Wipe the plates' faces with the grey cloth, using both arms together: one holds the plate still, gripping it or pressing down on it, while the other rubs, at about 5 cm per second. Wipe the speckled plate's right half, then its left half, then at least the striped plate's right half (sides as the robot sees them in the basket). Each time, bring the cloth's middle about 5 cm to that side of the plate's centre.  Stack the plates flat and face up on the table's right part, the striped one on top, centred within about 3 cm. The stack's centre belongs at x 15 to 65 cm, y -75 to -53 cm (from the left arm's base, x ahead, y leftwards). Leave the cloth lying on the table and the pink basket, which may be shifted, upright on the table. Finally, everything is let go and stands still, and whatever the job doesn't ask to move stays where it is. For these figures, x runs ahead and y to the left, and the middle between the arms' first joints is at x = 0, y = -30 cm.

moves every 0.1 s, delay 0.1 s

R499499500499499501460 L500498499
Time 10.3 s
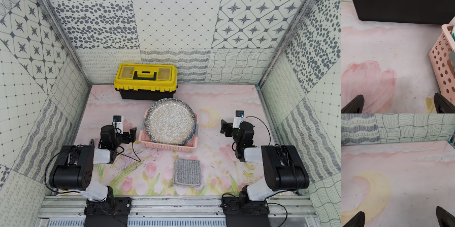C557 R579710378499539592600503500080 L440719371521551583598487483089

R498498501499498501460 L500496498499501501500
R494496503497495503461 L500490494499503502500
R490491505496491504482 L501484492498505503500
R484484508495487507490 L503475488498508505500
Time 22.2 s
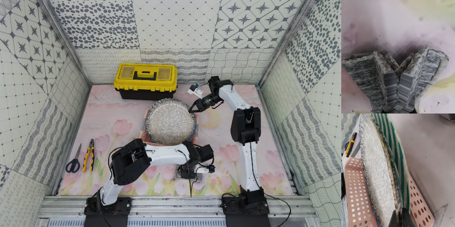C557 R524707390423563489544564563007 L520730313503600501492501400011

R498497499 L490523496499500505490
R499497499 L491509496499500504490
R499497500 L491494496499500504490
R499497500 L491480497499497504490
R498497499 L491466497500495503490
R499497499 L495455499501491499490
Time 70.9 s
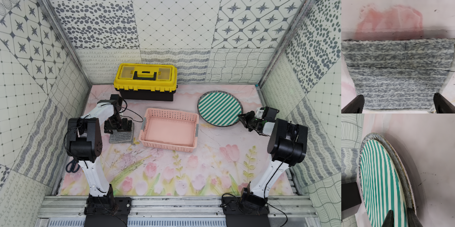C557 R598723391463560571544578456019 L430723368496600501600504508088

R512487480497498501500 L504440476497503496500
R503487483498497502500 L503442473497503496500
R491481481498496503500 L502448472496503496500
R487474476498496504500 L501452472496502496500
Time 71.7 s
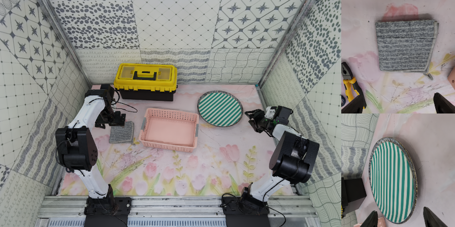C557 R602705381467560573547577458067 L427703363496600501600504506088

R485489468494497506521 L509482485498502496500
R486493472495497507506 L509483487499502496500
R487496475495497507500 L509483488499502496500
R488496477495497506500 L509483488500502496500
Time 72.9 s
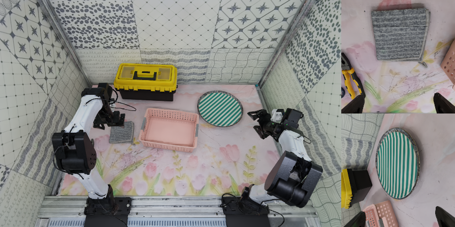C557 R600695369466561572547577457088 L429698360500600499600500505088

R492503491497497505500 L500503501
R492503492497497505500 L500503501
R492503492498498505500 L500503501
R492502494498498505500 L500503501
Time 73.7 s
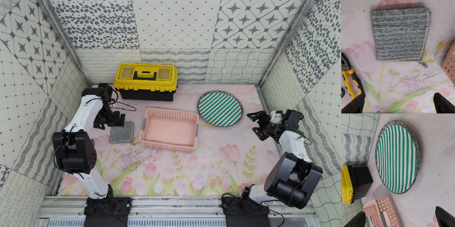C557 R598696367462561569544578456088 L429698360500600499600500505088

hold
hold
hold
hold
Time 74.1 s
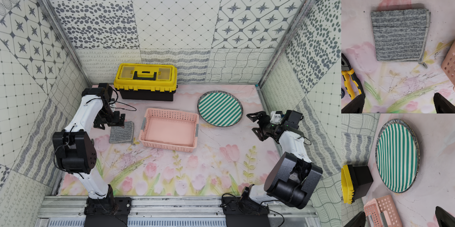C557 R598696367461561569544578456088 L429698360500600499600500505088

hold
hold
hold
hold
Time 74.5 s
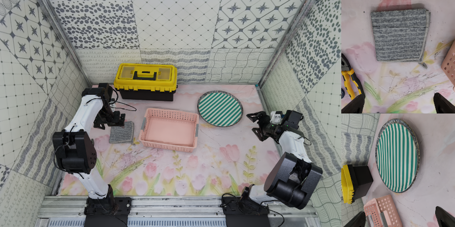C557 R598696367461561569544578456088 L429698360500600499600500505088

hold
hold
hold
hold
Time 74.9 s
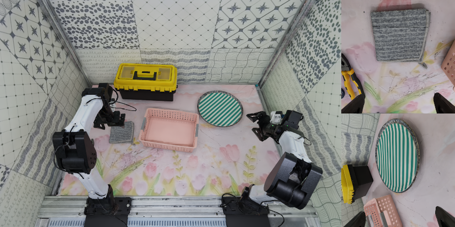C557 R598696367461561569544578456088 L429698360500600499600500505088

hold
hold
hold
hold
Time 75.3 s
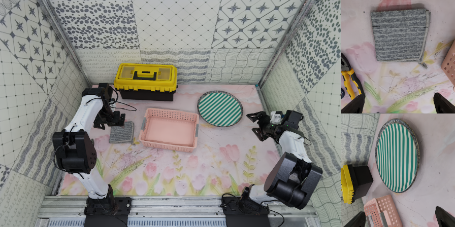C557 R598696367461561569544578456088 L429698360500600499600500505088

done
